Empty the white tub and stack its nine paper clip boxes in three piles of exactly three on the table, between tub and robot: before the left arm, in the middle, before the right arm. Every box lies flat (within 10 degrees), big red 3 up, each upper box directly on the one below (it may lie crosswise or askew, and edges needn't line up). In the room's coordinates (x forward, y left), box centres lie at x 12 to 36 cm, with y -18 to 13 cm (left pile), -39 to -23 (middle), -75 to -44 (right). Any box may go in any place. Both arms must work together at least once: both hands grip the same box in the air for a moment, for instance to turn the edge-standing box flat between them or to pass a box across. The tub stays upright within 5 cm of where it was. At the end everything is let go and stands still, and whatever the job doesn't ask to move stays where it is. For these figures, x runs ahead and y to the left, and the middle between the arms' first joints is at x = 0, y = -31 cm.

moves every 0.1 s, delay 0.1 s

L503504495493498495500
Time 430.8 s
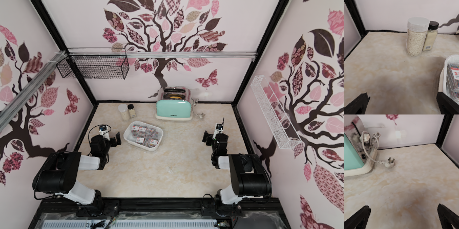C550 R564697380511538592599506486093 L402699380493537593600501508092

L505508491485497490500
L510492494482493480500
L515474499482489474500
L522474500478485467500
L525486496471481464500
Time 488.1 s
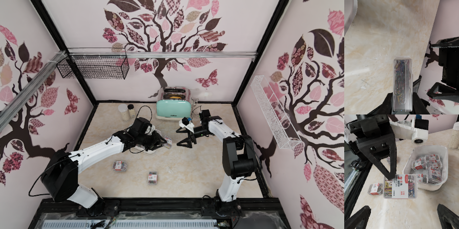C550 R504679359407537493501522598093 L488682351573566519563425518023

R470511501500504501500
R469508504502505501500
R478507500500503500500
R486508495499501500500
R495504496
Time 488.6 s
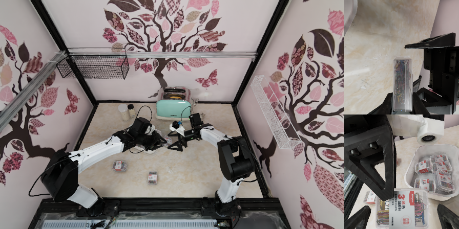C550 R492684357407537492501524597093 L488682351573566519563425518023

R500505496
R502503499
R502502500
R502502499
R502502499
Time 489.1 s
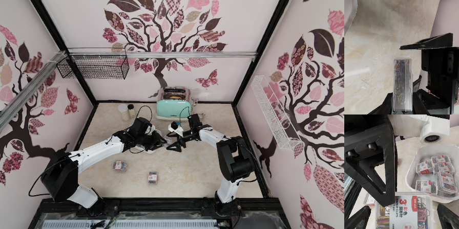C550 R491685356407537492501524597093 L488682351573566519563425518023

R502501499
hold
R501498500501501500460
R500499500500500500460
R500500500500500500476
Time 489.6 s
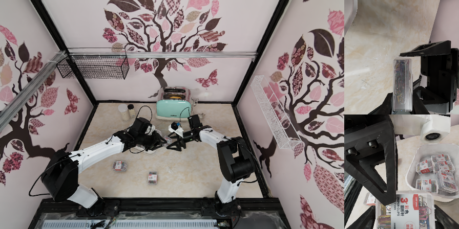C550 R491685356407537492502525597071 L488682351573566519563425518023

R500499499500500500484
R500499499500500500484
R500500499500500500484
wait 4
L500500501501500500526
L500500501501500500526
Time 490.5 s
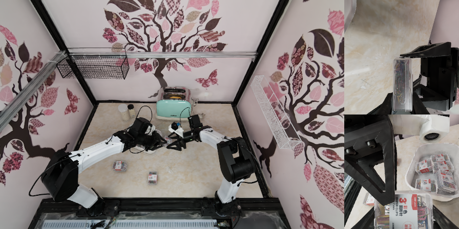C550 R491685356407537493502524597068 L488682351573566518563425518026

L500500500500500500519
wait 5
L493497496499500500500
L486495492498501501500
L470492489499502506500
L456489487501502510500
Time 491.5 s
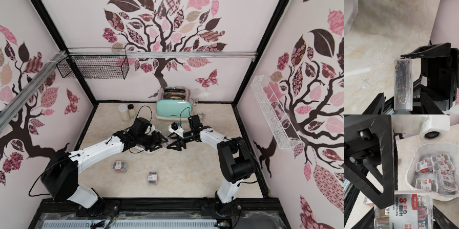C550 R491685355407537493502525597068 L487682351572566518564425518048

R509508496503501494490 L439499496507504524506
R519517492506502488490 L428512504513507537506
R539531479510502477490 L420528513513512550514
R557542471513501469490 L413539516510516559511
R569548462513497462490 L418544518504520558510
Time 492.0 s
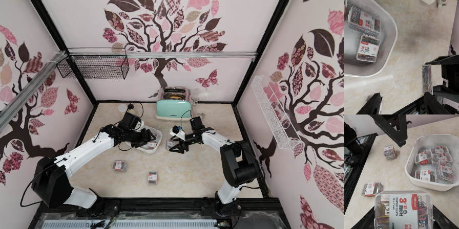C550 R497689352412548497507518598068 L466681356550582527585447504061

R574549457512493459490 L424545517498523556505
R572547457509488459490 L444538513495517541500
R570545458506485460490 L463529511495512527500
R550533470501489473490 L479519502496505513500
R531523479498494484490 L488512497496501506500
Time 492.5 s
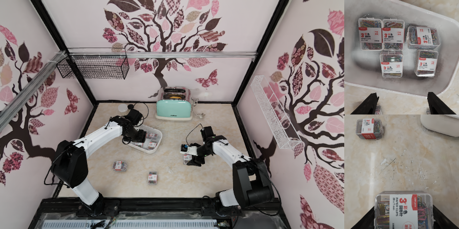C550 R521703338442581503504500600068 L448695366509597524599495485067

R515513488498497492490 L492507494497499503500
R508507492498498496490 L493506494497499502500
R505504494498499498490 L493506494497499502500
R504504494497499498490 L493506494497499502500
R504504494497499498490 L493506493497499502500
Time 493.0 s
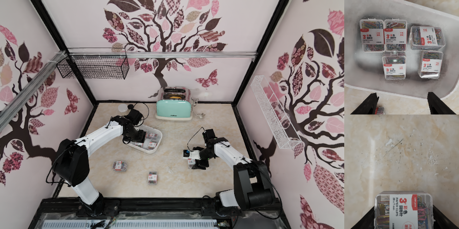C550 R526707335449586501500499600068 L447696366508597523599496483067

R503504495497500499490 L493506493497499502500
R502503496 L493506493497499502500
R501503497 L495505494497499502500
R500502498 L496503495
R500502499 L497502496
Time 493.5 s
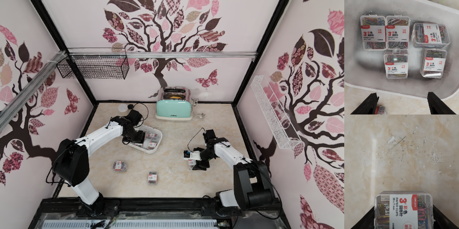C550 R527707334450587500500500600068 L446697365507597522599497484067

L498501497
L499500498
hold
hold
hold
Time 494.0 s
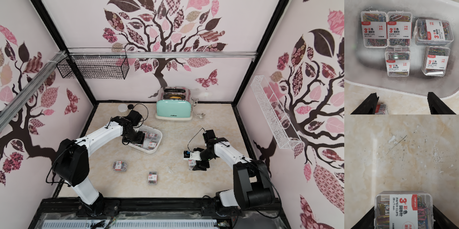C550 R527708333450587499500501600068 L445698364505598521599498484067

hold
L501503508501501500500
R499500501 L501507514
R498504504502499500490 L501518523502502499500
R497509507504499500490 L503527532503503499500
R497516508504499501490 L506532532505502498500
R497521508504499501490 L510533527507502497500
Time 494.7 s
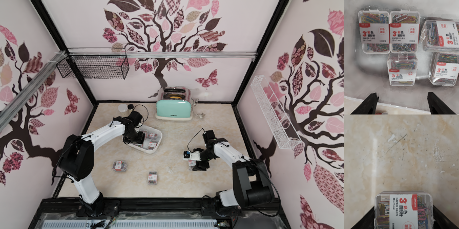C550 R527710334450587499500501600068 L444705368503598518599499485067

R497521508505499501490 L507528514504502497500
R497520509505499501490 L502526501500502499500
R497515506504499501490 L502517499
R498512502501499500490 L502511498
R498506501 L501509497
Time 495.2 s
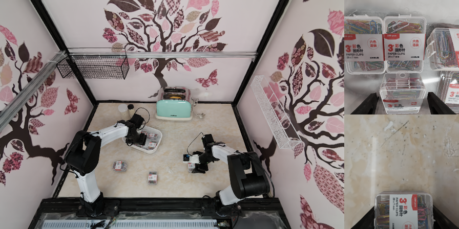C550 R527718333450587498500502600068 L445714372504598521599499484067

R498502502 L501509496
R498501502 L501508496
R498501502 L501508496
R499501501 L500507496
L500506496
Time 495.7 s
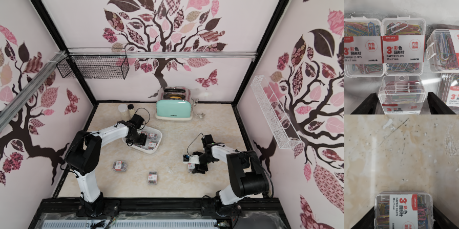C550 R527719333450587499500502600068 L445715372505598522599499483068

L500503496498500500463
L500502497499500500463
L500500498499500500480
L501500499499500500483
L501500499499500500483
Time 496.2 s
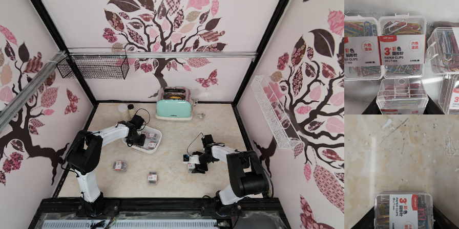C550 R527719334450587499500501600068 L445716372504598521599499483048

L501500499499500500483
R500500500500500500516
R500500500500500500516
R500500500500500500513
hold
hold
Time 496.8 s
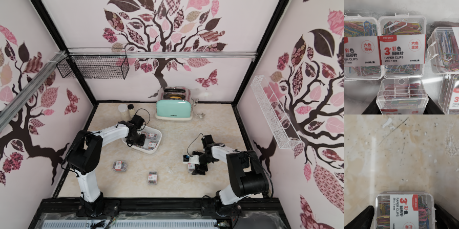C550 R527720333450587499500501600082 L445716372504598520599499483048

hold
R501490494497500499500 L497490493497500501490
R502481488494500499500 L494479487495500502490
R502467490494501499500 L493458485494500503490
R500455495496501499500 L493438489496500502490
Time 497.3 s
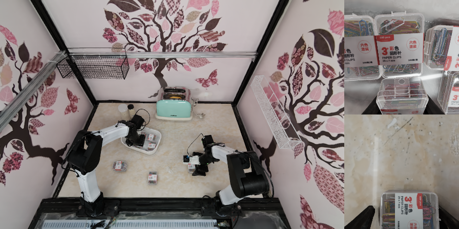C550 R528718331451587496500505600082 L444715369503599514599500483048

R494460508497509496500 L497426500502500500490
R488470516496516493500 L500424507507500498490
R479482522493525489500 L501443512510500497490
R473487530492532487500 L502463515511499497490
R466489537491540485500 L499478509509494497490
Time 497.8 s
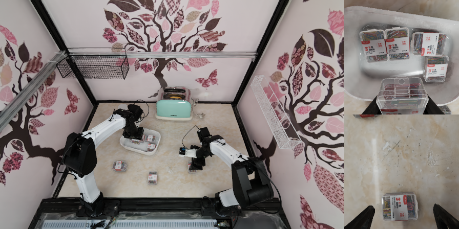C550 R522706337456590499510506599082 L445696369502599512599500483048

R462489543492547484500 L497481506507489496490
R456486549495554485500 L492481496505473492490
R454484552497560486500 L487482485502459489490
R452483553500564490500 L479482472499446488490
R451483554503567492500 L476482466496438487490
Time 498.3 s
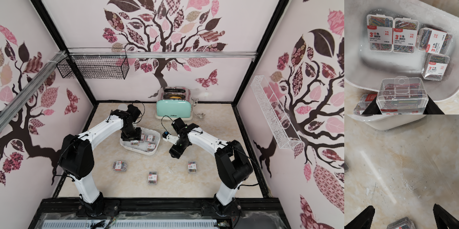C550 R502702353475596509558508581082 L442695364504600508600495508048

R452483553506567497505 L474485460494431488490
R452483552508566501505 L473487457492427488490
R457484548509562506500 L474489456491426490490
R459485546510558509500 L474489457490426491490
R465488541510549510500 L476491461490432493490
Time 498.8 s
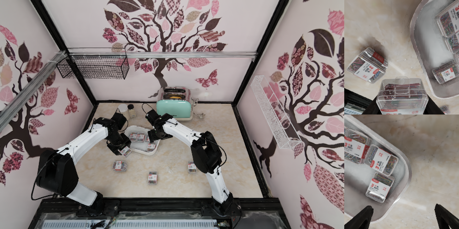C550 R478697372488595527597505524086 L430693345511599499560494580048

R467490537510542511500 L478492463490437494490
R476496529509529509500 L484494475495457496490
R482500523508519507500 L488495485499475498490
R492502515505510503500 L493495495503488500490
R496502511504505502500 L496495500504494500490
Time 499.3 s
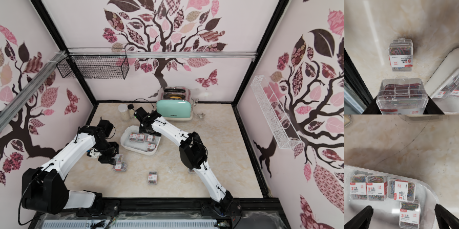C550 R466697382491592538598514488086 L423692333517598495505504600048

R498498510505503501500 L497495501504496500490
R499496509505503501500 L498495502504498500490
R499497508504503501500 L497495502505498500490
R500497508504503501500 L497495502505498501490
R500497508504503500500 L498496502504499501490
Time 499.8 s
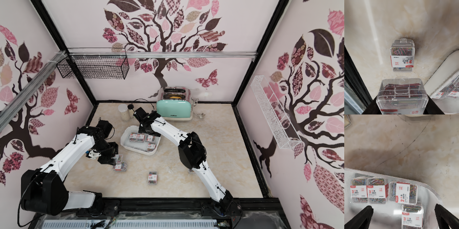C550 R465698383491592538598515486086 L422692333518598496501503600048

R500497508504502500500 L498498503503499501490
R500497507504502500500 L499500503
R499498506503501501500 L499500503
R500499504 L499500503
L499500502
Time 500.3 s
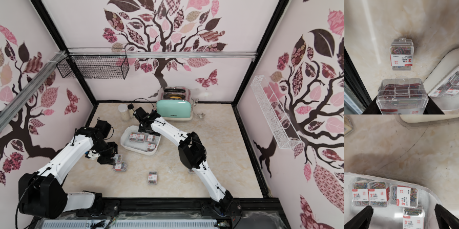C550 R465697384491591542598516485086 L422691333518598499500501600048

hold
hold
hold
hold
R500498499
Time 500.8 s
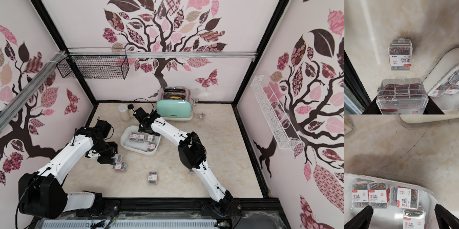C550 R465698385491590542598516485086 L422691334518598500500500600048

R500497499
R499497499
R499497499
R500497500
R500498500
R500497500
R499498499
R500497500
R500498500
R500498500
R507500487496502493475 L500501500500502500490
R515502475491504486475 L499501500501504500490
R513504469492506482486 L498508503503506500490
R508513464494506480500 L498515506505507500490
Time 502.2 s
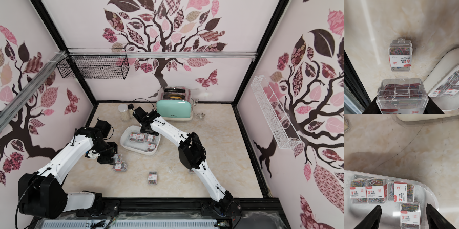C550 R466695382495592540598512483062 L422692333518598500501500600048

R509537462492505477500 L498524507505506500490
R510551464491504475500 L499529509505505500490
R507551480492503481500 L500529510505503500490
R504545493494502487500 L501527511504502500490
R505529500497502492500 L501522506501501500490
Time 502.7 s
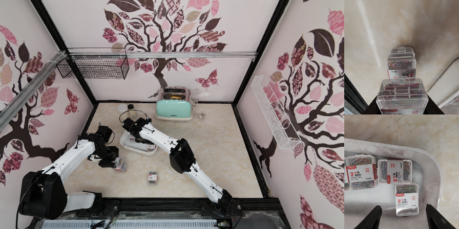C550 R463704370513594533598492482062 L421701333517598501505498600048

R507517502499502495500 L500519500498501500490
R508510501499501496500 L500512498
R508510501499501496500 L500507500
R507508502500501496500 L501503502
R506507502500501497500 L501503502
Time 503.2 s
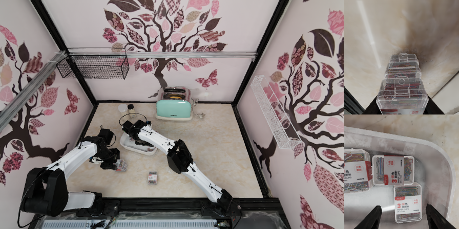C550 R463708369516594531598489482062 L421706332517598500505499600048

R506506502500501497500 L501503501
R505507502499501497500 L501503501
R504506501 L501502501
R502506500
R501504499
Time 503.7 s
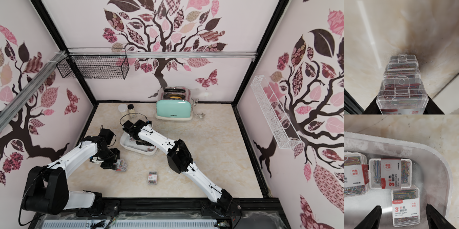C550 R464709370518593531597487481062 L421707333517599499506500600048

hold
hold
hold
hold
hold
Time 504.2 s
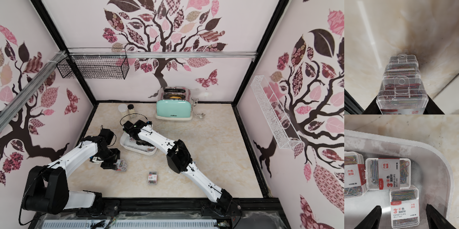C550 R465710370519593530597486481062 L421707333517599499506500600048

hold
hold
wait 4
R501500499 L500499500501500500515
R502500499 L500499500501500500515
R502500499 L499490494498500501513
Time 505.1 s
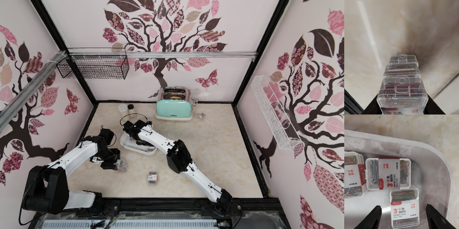C550 R465710370520593530597485481062 L421707333517599499506500600055

R500496500 L498480488495500501500
R498492501502500502500 L498466488495500501500
R498491501 L498458487495500501500
R499491501 L499466493498500500500
R499490501 L499478498501500500500
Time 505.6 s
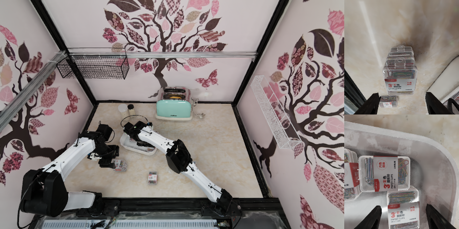C550 R465713369521593529597484481062 L421697334517598499506500600062

R499490501 L499491496
R498491501 L499496496
R496499503502500503500 L499497496
R495508504502500503500 L499497497
R495514504502500503500 L500497497
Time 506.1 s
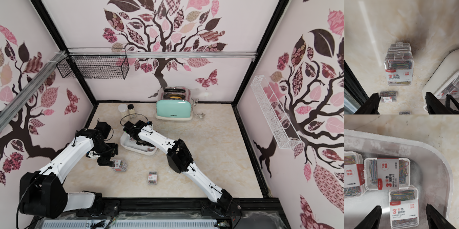C550 R465710370519593531597486481062 L421694334517598500506499600062

R494516504 L500496497
R498516501500500501500 L500497497
R501515499499500499500 L499498498
R502511498
R501506499
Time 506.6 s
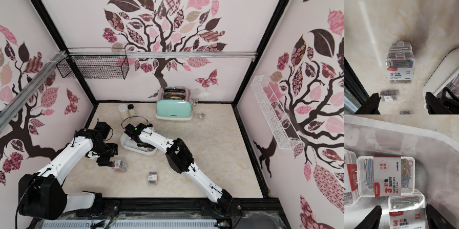C550 R465716370519593531597487481062 L421693333517598500506499600062

R502505498
R502505498
R502505498
R502505498
R502505498
R502504498
R502504498499500499469
R502504498499500499469
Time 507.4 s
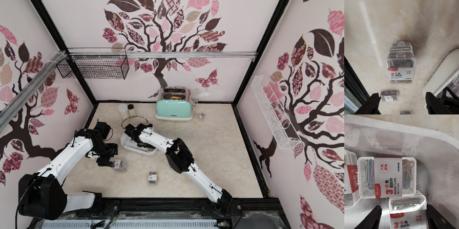C550 R465716370519593531597487481056 L421693333517598500506499600062

R501503499499500499482
R501503499499500499482
R501503499499500499482
R501503499
R501502499
R501502499
R500502499
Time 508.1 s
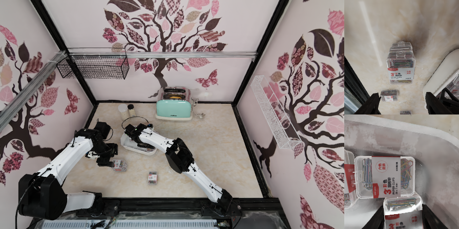C550 R465717370519593531597486481049 L421693333517598500506499600062

R499502500
R498503501
R497503501
R498503501
R498502501
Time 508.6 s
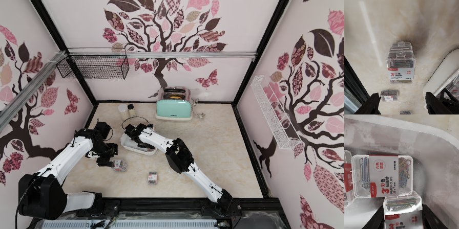C550 R466717369520593530597485481049 L421693333517598500506499600062

R498502501
R498502501
R499502500
R499502500
R499502500
R500502500
